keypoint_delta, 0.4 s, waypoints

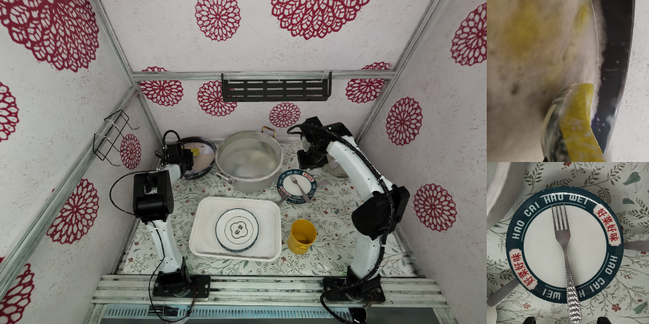R 240 643 517, -2 96 28, 99 -1 10, 36. L -292 765 695, 5 55 83, 2 -84 55, 19. Camera 857, -2 76 64, 100 2 0

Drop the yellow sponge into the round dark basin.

R501512500503501495494501496 L499500500501470520500532479
